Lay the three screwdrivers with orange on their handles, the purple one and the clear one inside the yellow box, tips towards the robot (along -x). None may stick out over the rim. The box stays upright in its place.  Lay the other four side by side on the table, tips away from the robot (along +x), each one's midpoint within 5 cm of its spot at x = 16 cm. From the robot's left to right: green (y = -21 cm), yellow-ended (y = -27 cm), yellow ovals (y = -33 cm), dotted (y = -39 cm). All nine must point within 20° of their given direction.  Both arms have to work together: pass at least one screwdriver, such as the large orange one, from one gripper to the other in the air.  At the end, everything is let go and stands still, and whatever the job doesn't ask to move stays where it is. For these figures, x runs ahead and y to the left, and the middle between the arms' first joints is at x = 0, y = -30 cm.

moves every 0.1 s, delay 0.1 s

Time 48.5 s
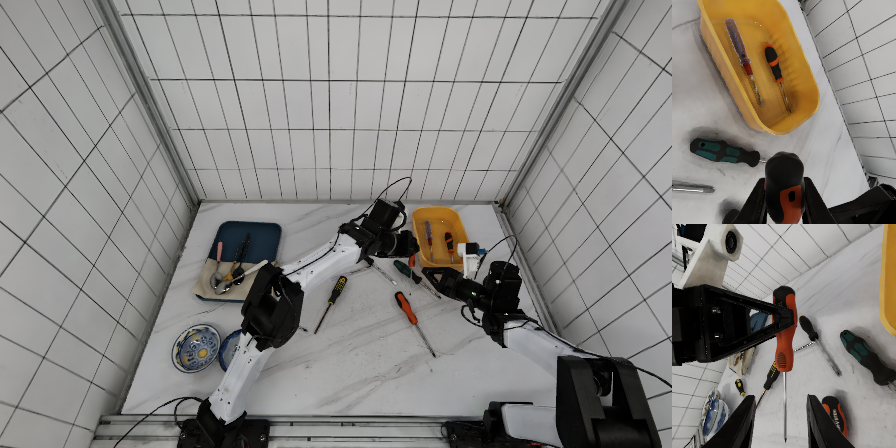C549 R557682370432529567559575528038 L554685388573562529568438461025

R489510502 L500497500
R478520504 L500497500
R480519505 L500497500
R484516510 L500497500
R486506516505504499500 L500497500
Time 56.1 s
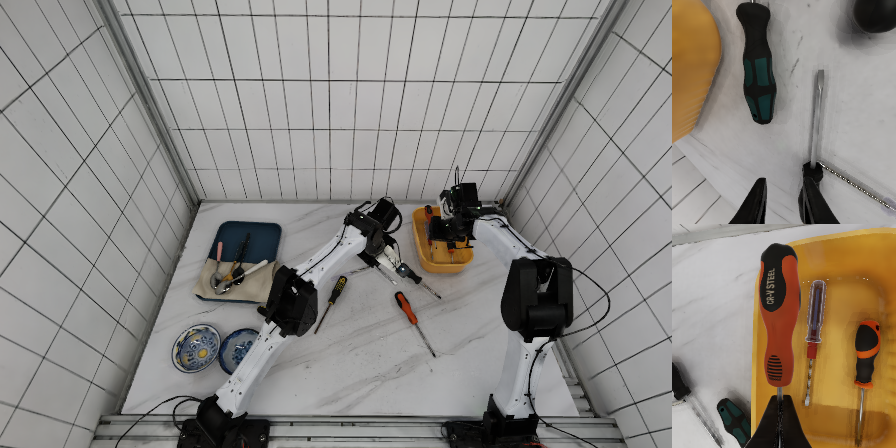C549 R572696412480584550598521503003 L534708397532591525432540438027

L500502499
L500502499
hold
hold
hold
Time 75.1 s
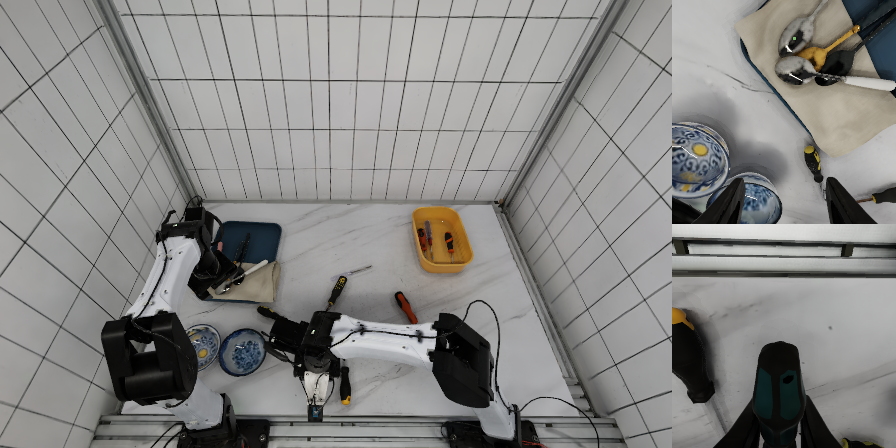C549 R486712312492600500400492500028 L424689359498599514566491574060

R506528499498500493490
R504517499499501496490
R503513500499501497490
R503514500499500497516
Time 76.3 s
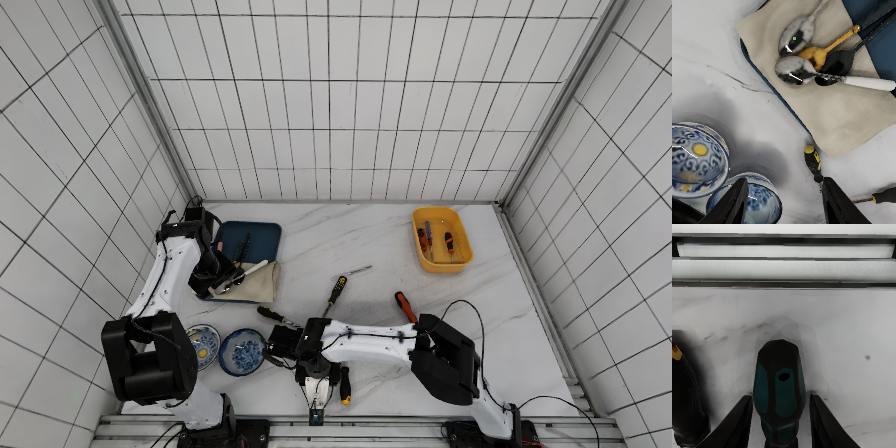C549 R488721311500600498400500500042 L424689359498599514567491574051

R494447507505503515500 L529508506501516502500
R493443508505503516500 L528510505501516502500
R502450515505510516509 L531514505500518502500
R513463523504517515509 L535516505500521503500
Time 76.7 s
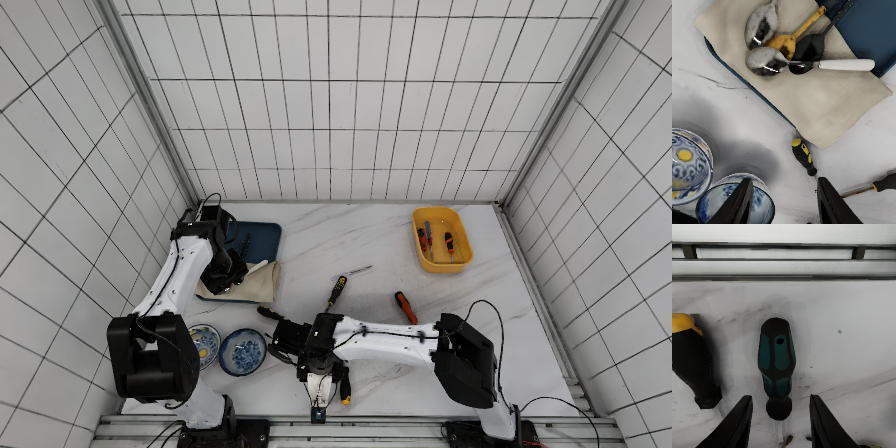C549 R487710312490599501401490501044 L432689362499599516576490564047

R524476530503523513506 L540518507501524503500
R524480533503525514500 L542518507501525503500
R521482533504526515500 L539517507502524503500
R520483533504526515500 L538516508502523503500
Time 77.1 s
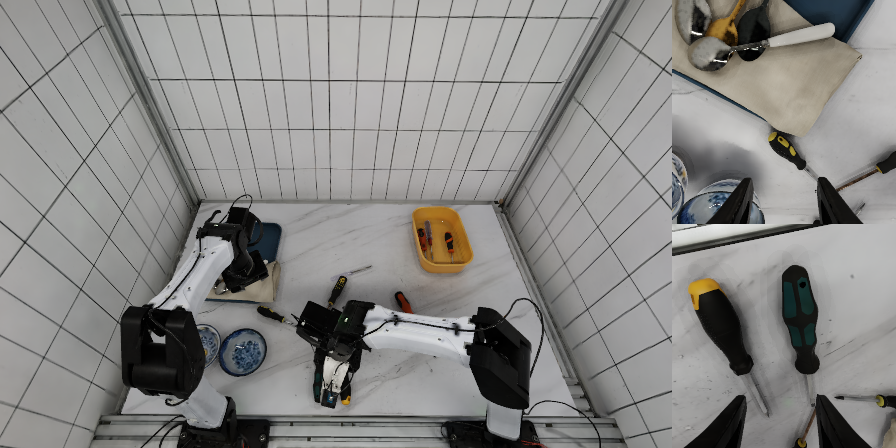C549 R497707319483598505404482522051 L445693364502598517589490544047

R519483533504527515500 L538516507502522503500
R519483535505527515500 L538516507502522504500
R519483535505527515500 L537515508503521503500
R520483535506527515500 L536512510504520503500
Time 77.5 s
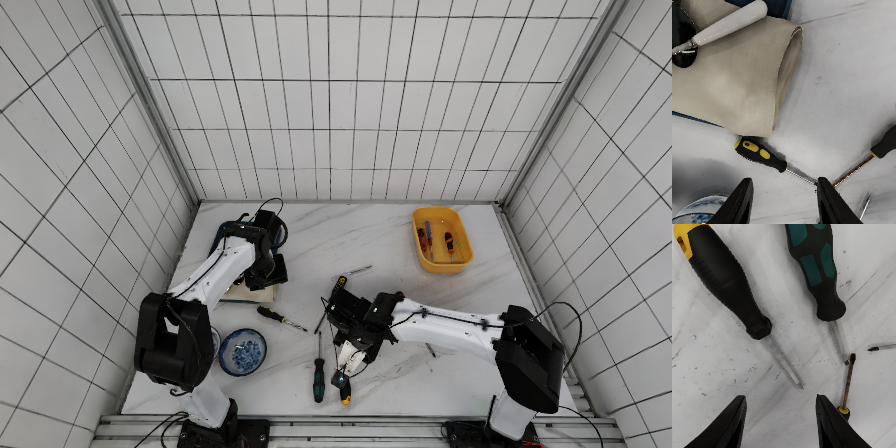C549 R507707327478597511415475547051 L457697366505598517597491523047

R519483535506527515500 L535510512505519503500
R520483535506527515500 L535508513505519503500
R520483536507528514500 L535507513506518502500
R521483537507528514500 L534507512506517502500
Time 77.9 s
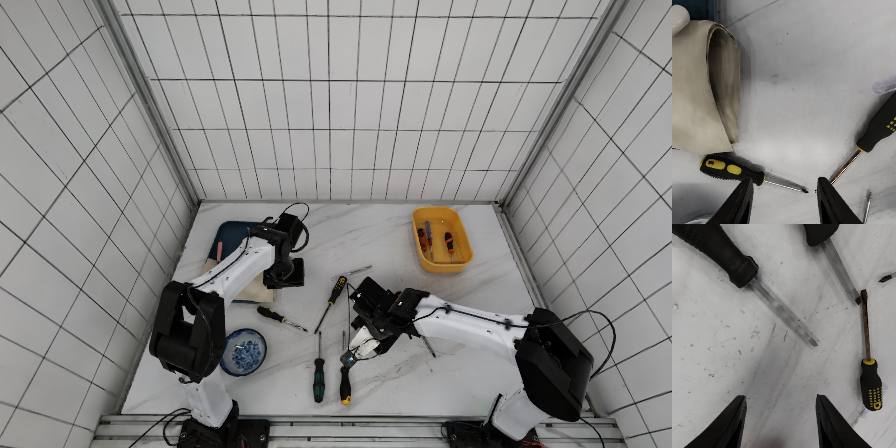C549 R517707336473595519433468567051 L468701368507598518600492504047

R521483537507528514500 L533507511505516502500
R522483538508528514500 L533506511505516502500
R523483538508527514500 L532506511505515502500
R523483538509527514500 L531506510505514502500
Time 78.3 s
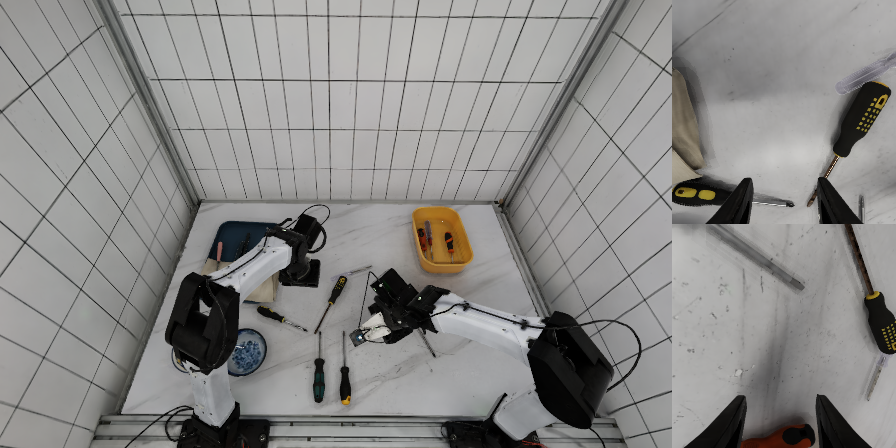C549 R526708344472592528458462582051 L478704371509598519599493488047

R523482538509527515500 L529506509505513502500
R523482538510527515500 L528506509505513502500
R523481539510527515500 L526506508505512501500
R522480539511526514500 L525505508504511501500
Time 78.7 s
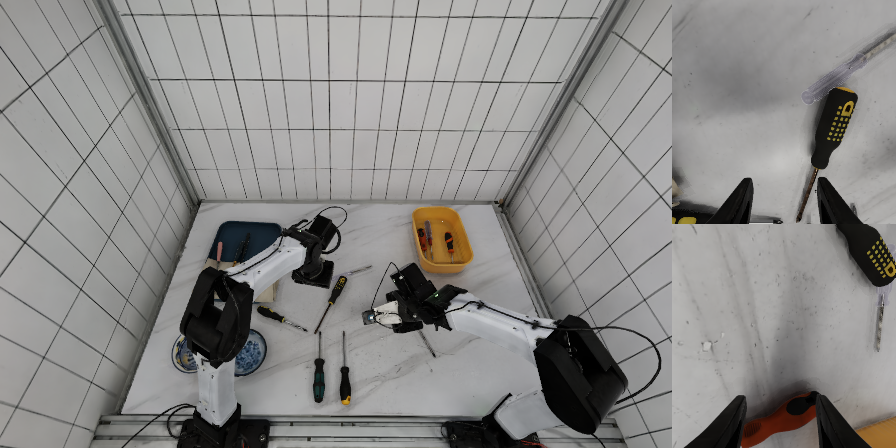C549 R535709353473589537485458589051 L487706373511597520597494476047

R514479532510519512500 L518503506504508501500
R512479529510517511500 L518503506504508501500
R511479526510515510500 L516503504503507501500
R510480524510513509500 L516503505503507501500
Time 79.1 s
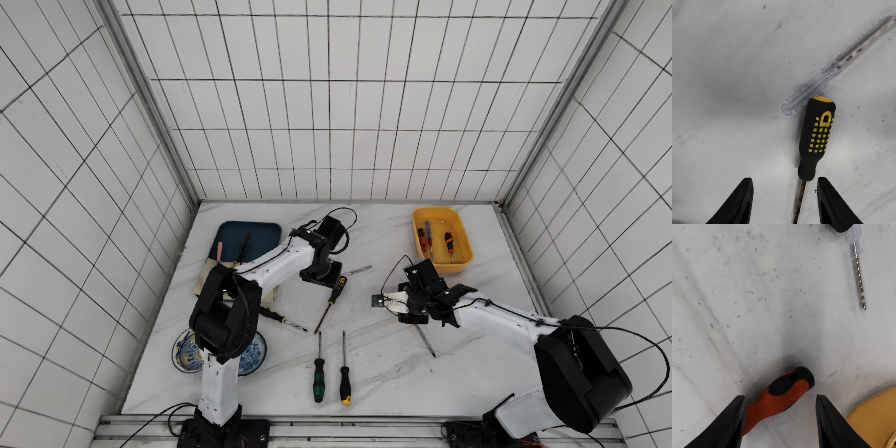C549 R542709359475586545506455589051 L491707375513597521595495468047

R508480522510511508500 L517504504503507501500
R505480520510509507500 L516504504503506501500
R503480518509507506500 L514503503503506501500
R502480515505517512500 L514502503503505501500
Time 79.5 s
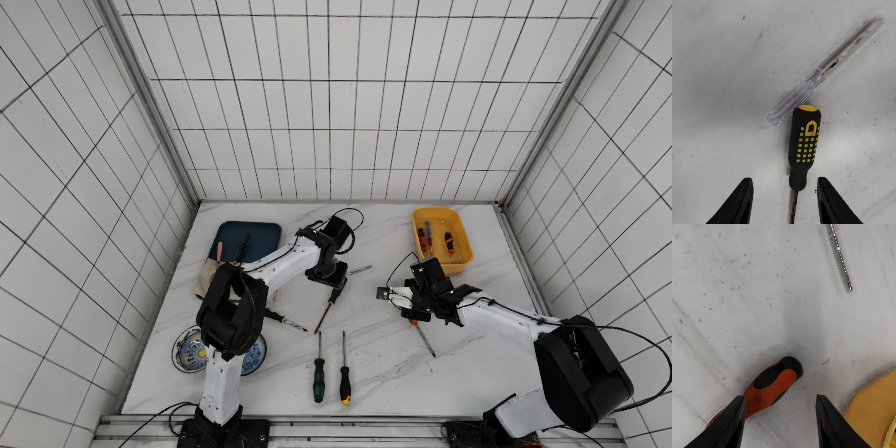C549 R545709363475584548516454588051 L495708376513597521593495464047

R500481513501527519500 L513502503503505501500
R500481512500529520500 L512502503503505501500
R500481512496541528500 L511503503502505501500
R500481512492551535500 L511503502502504501500
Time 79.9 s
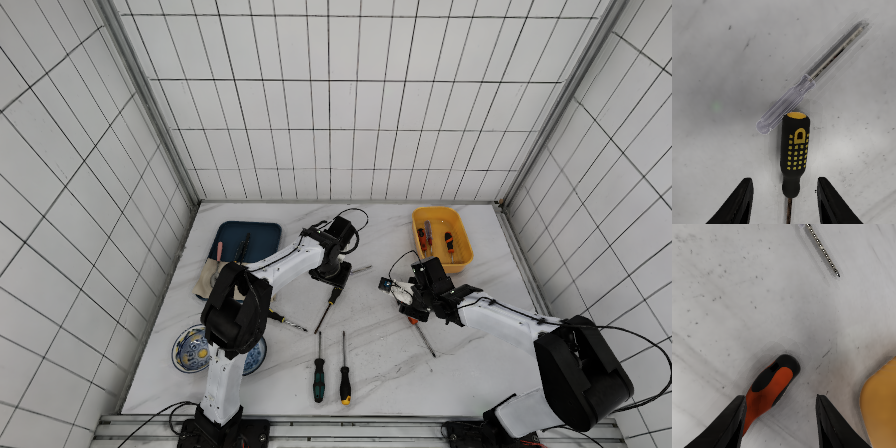C549 R545708363476584549539462584051 L498709376514597522592496460047

R499481512490556538500 L510503502502504501500
R499481512490556539500 L509503500502504501500
R499481512495541529500 L508502500502503501500
R499481512500526519500 L507501501502502501500
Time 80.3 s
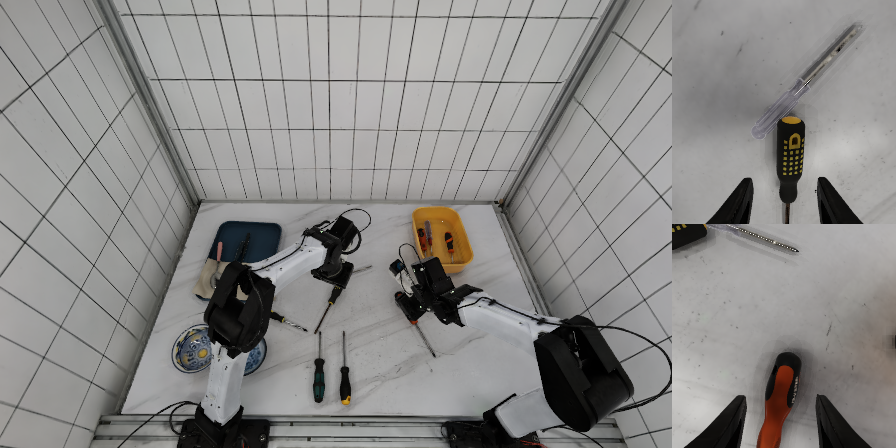C549 R545708364476584549582491556051 L499709377514597522591496459047

R499481512504514511500 L506501501
R499481512506508507500 L506501501
R499481512507505505500 L505502500
R499481512507504504500 L505502500
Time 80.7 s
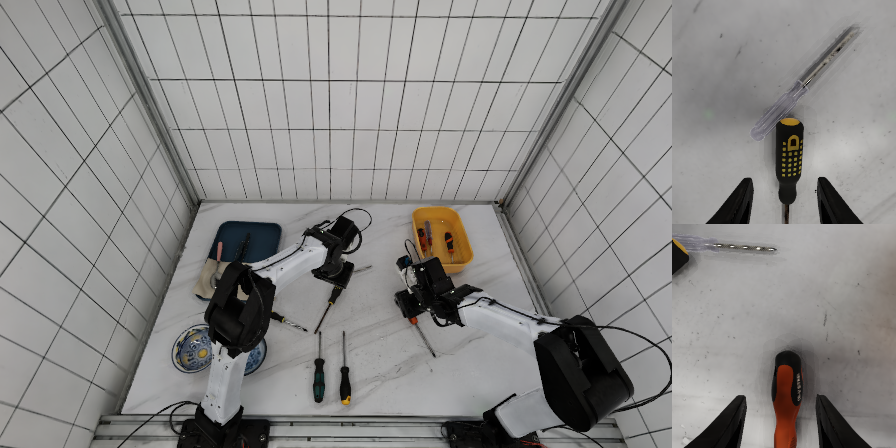C549 R545708364476584549590501543051 L499709377514596522591496458047

R499482511507503503500 L505502500
R499486509506501502500 L503501501
R500491507504501500500
R500495504
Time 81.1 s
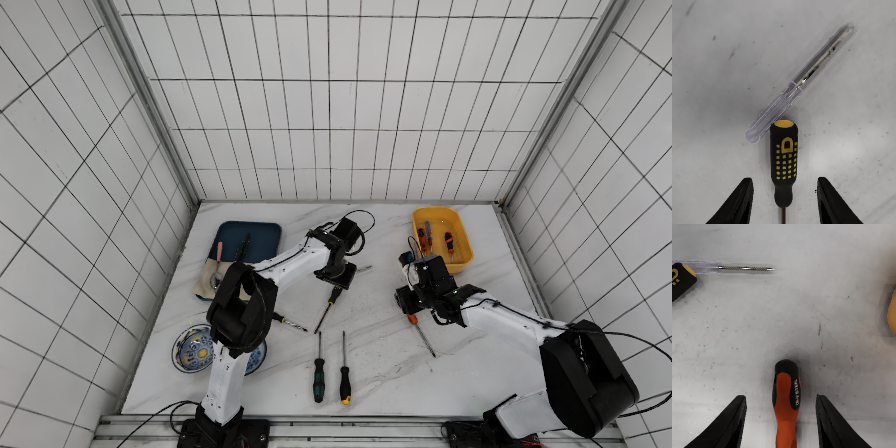C549 R545704366474580554591502541051 L501710377514596523590497457047

R500497502
R499498502
R499498501
hold
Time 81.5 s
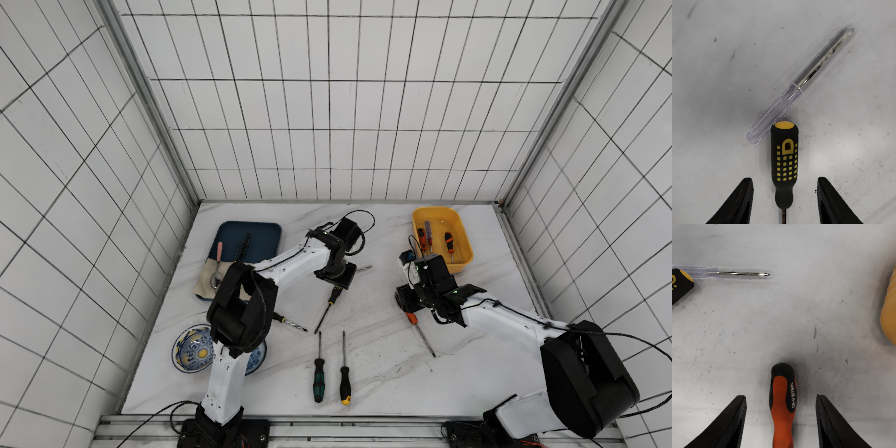C549 R546704367475580555592501540051 L501710377514596523590498457047

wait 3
R501514498496499498500 L499510498498500501500
R501528496492499496500 L498520497496501503500
R502539494489499495500 L497528495494501504500
R502546492487499494500 L496531494493501504500
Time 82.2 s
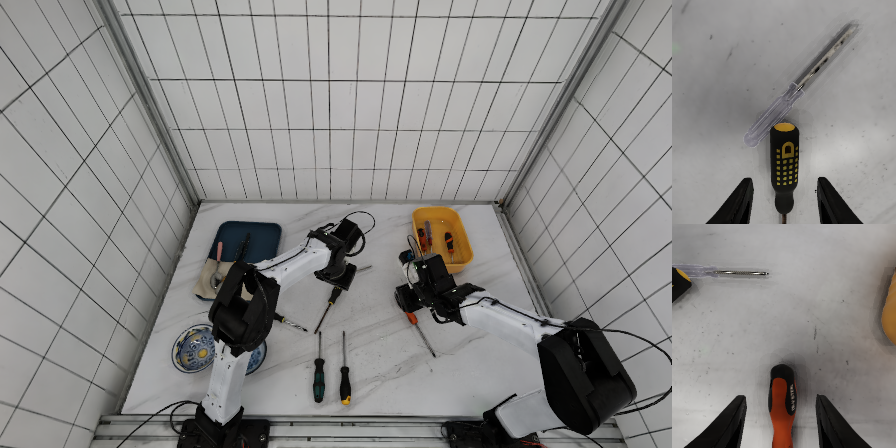C549 R546706367476581553592500540051 L501713377512597521590498457047

R503541491489499495500 L497526494494500504500
R502536491490499495500 L497521494495500503500
R501524494494499497500 L498513496497500502500
R501516496496500498500 L499506497
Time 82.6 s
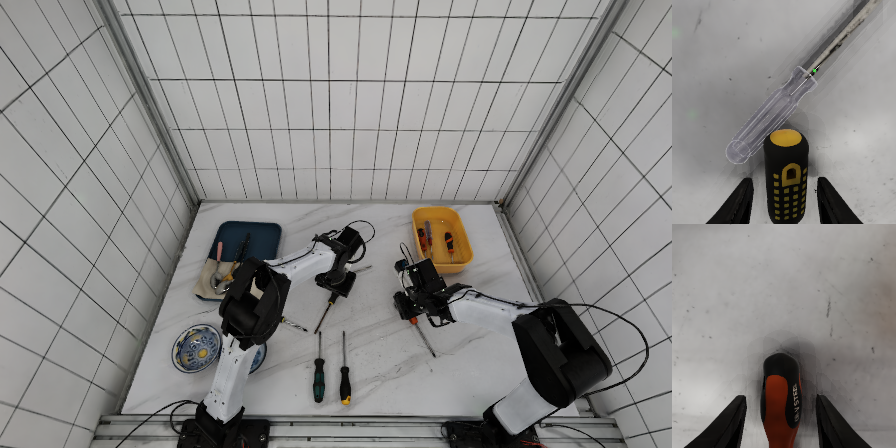C549 R547717365481588544592500540051 L499721375508598515590499456047

R501509498 L499502498
R501508498 L499501498
R501508498498500499495 L499501497499500500494
R501508497498500499495 L499501497499500500494
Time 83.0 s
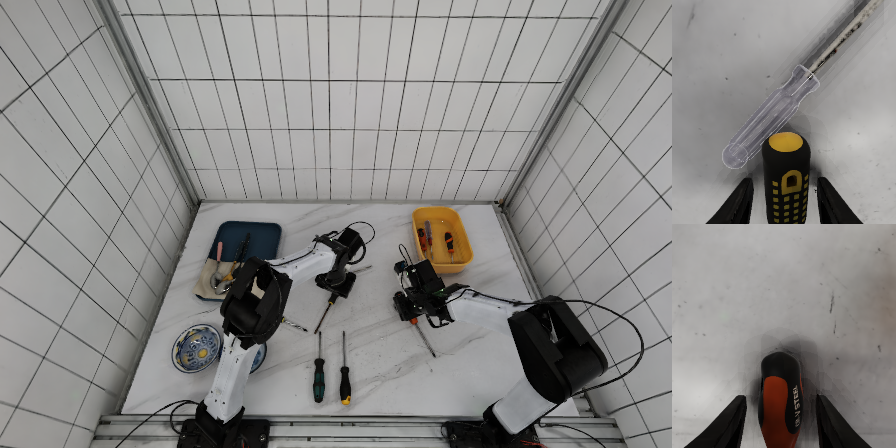C549 R547718365482588543592500540050 L499722375508599515590499456046

R501507497 L499501497
R501505498 L499501497
R501504498 L499501498
R501503498 L499501498
